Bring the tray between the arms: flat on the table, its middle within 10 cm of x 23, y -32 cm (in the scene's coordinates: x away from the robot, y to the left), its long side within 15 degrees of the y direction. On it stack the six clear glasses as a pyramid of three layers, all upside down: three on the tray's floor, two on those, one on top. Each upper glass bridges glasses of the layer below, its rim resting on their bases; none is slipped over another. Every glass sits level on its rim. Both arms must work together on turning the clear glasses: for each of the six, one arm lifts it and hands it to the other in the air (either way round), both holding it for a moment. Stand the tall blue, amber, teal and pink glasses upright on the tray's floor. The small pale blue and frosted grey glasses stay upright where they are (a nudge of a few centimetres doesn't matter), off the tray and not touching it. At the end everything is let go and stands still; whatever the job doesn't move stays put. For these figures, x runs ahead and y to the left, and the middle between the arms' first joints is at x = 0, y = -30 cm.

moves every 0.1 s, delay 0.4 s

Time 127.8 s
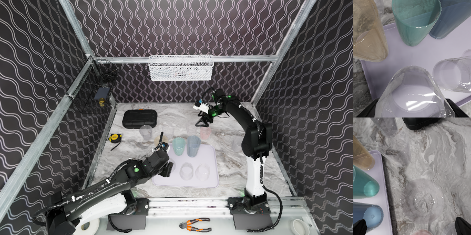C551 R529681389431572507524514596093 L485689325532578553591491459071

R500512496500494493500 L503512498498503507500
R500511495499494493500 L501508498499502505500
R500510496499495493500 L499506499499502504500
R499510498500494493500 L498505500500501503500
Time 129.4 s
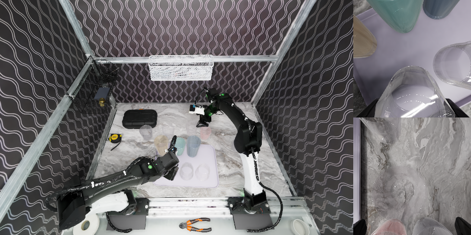C551 R530689395448585509508494600093 L488697323525585546588500452071

hold
hold
R500498501
hold
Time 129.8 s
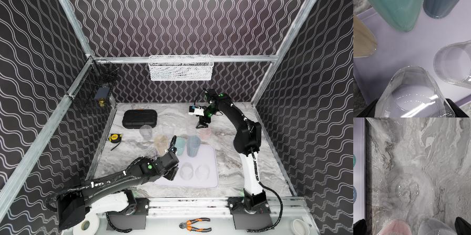C551 R530690393448585506507497600093 L488697323525585546588500452071

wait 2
R500499497 L500508501
R500499494 L500515501
R499500494 L500520501
R499498495 L499525500
R496506499 L500523500
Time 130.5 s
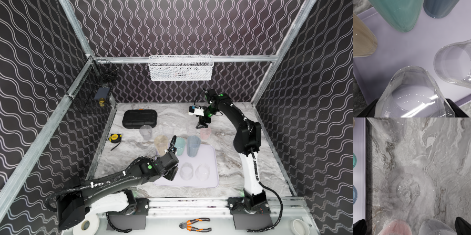C551 R529690393448585506507497600093 L488697323525585546588500452071

R494519500 L501519501
R494517500 L501513501
R487514503504501501500 L501510501
R480511507505501501500 L500509500
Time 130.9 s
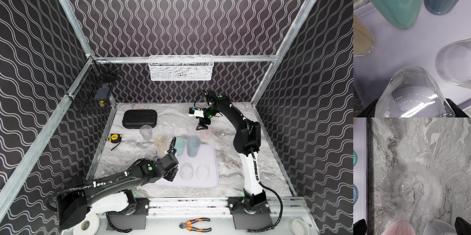C551 R530694392449586504507500600093 L488701323525585546588500452071

R476512505503501501500 L499509499
R475513504 L498510499
R484513503 L497510499
R492509504 L497508499
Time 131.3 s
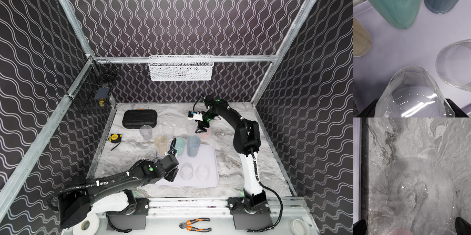C551 R528700391448586504506499600093 L488702323526585547588499452071

R498503504501503499495 L499504499500500501516
R499500505502503499495 L498504499500499501516
R500500504502502499492 L498504499499499501511
R500500502501501499492 L498502499
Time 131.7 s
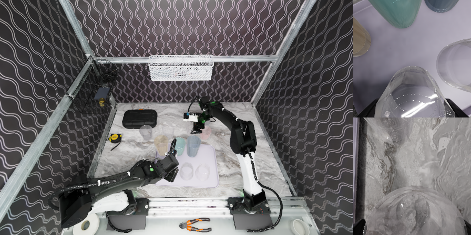C551 R521703391447585503504499600093 L488704323526585546588499452071

R500500500500501499492 L499500500
R500500499500500499492
R500500499500500499495
R500500499500500499495
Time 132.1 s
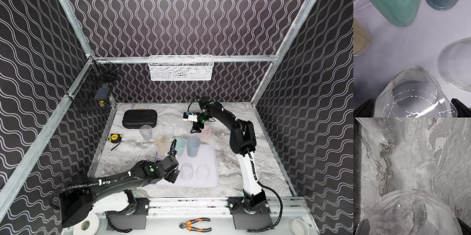C551 R521704393447585506507498600084 L488705323525585546588500452086

R501483499497503501506 L491488491499499502500
R502466499494506503500 L482476483498497504500
R501452499491509507500 L478466484497496501500
R500448496489511510500 L479460489498495496500
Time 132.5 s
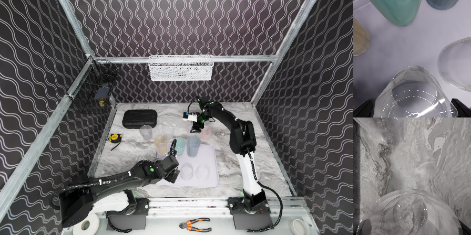C551 R521704393448585506507498600083 L488705323525585546588500452086

R499457489484512512500 L483465495497494492500
R499463484481513514500 L488471497496495489500
R498465485480514517500 L498474500496496484507
R497465486481515519500 L507473502497497479507
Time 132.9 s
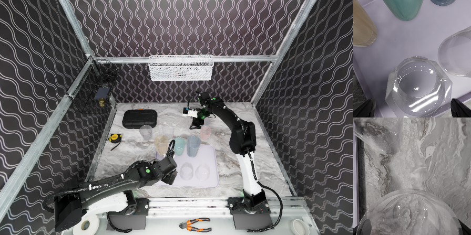C551 R520690395445583509514498599083 L484697319525585546589499454086

R495460487483515521500 L515471504498497475500
R494455487484515522500 L521470507499497473500
R493450489487515524500 L526470510500497471500
R492449492488515525500 L528470512500497470500
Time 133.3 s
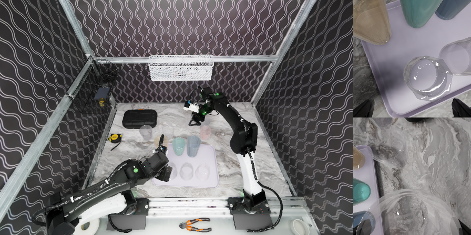C551 R519684392439579504525514596083 L480691320529583547592490461091

R493451492488516525500 L529470513501497469500
R492452494489516526500 L530471513501497468500
R493454494489516526500 L530469514502497467500
R493452495490515526500 L530466515503497467500
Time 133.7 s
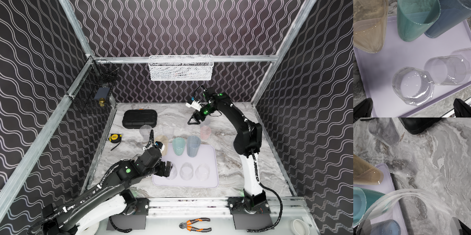C551 R518677388428569502538537585083 L483683324546573550589466468093

R494451497491515526500 L529463517503497466500
R495451497491515526500 L529460517504497466500
R496452494491514526500 L526459518504496466500
R496453493492514526500 L525459517503496466500
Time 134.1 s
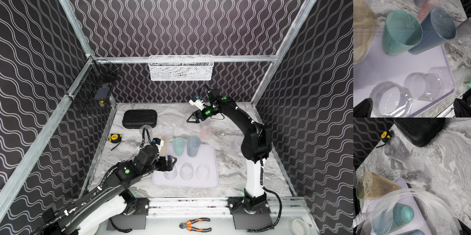C551 R516671385418556506544557570083 L489679328559560554579444475093

R497453492492513526500 L521458518502497467500
R498454491493513525500 L518456518502497467500
R500454491494513525500 L513455519502498468500
R500455489494513524500 L511456517501499469500
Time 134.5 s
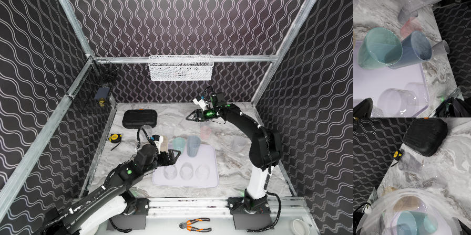C551 R516666383411544513544572554083 L494673333569544558565427479093

R499457488495513523500 L506458518500500471500
R500459488496514522500 L503460517499502472500
R501463488496515521500 L498464519498504475500
R502466489496515521500 L495468519497507477500
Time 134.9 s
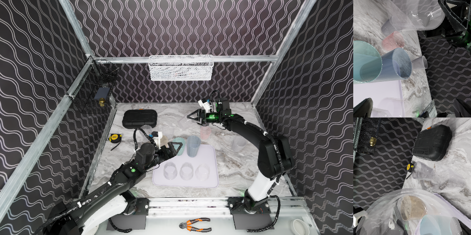C551 R516662379407530523537587533083 L498666339573527563545412485093

R502469490497515520500 L495474517497510480500
R503471492499513519500 L498475513498512483500
R504472494501512517500 L501474509500512485500
R505471498505508513500 L504472502503511489500
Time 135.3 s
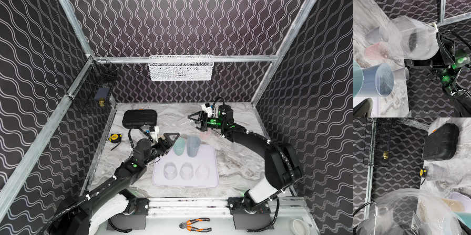C551 R516659374407519532525595516083 L496660348574514566524403493093

R505472499506507511500 L505471502505510491500
R504473498507506510500 L505473503506510492500
R504477495507505509500 L504477506505509493500
R503478494507504508500 L503480505505508494500
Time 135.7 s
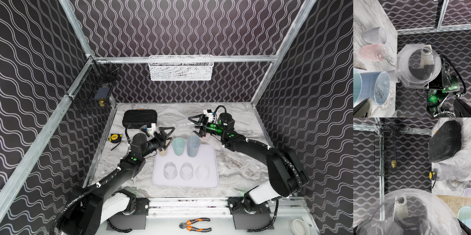C551 R516659370410512541514599502083 L492661355577510563511401503093

R504477495507504508500 L503478504505508494500
R504477495507505508500 L503477504506507495500
R504477495507504508500 L503478505506507495500
R504477496508503507500 L503479502506506496500
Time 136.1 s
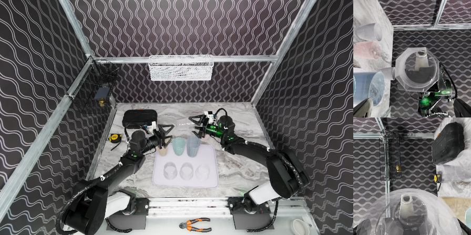C551 R516659370411508545509600499083 L492661357581508559506400506093

R505476498509503506500 L503480500507505497500
R505476498509502505500 L504480498507505497500
R504477497509501504500 L503480498507504497500
R504478496509501504500 L503480499507504498500
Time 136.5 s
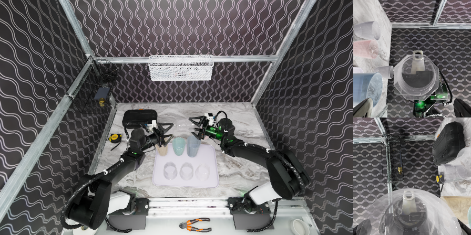C551 R516659369413506548505600496083 L492661360583506556502400508093

R503480497508501504500 L503481499507503498500
R502486498506501503500 L502484499506503499500
R501493500504500501500 L502490499504502499500
L501496499
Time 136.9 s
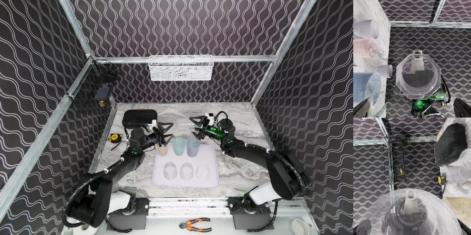C551 R516658369413504549503600497083 L492660359583505555501400507093

hold
R500502500
R500503500
R500503500
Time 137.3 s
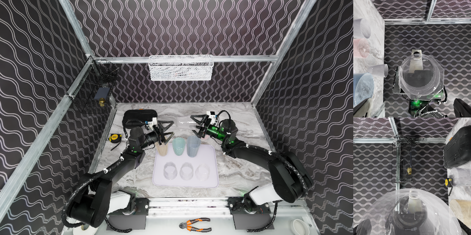C551 R517653368413498550500600504083 L493656359585501553500400502093

R500503500
R500502500
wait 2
R500502501
R500502501
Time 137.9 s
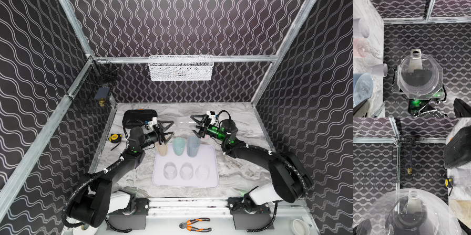C551 R517653368413498550500600504083 L493655359585501552500400502093

hold
hold
R500502501
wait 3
L499496501
L498491502
L500491502
L501494501
L511498504
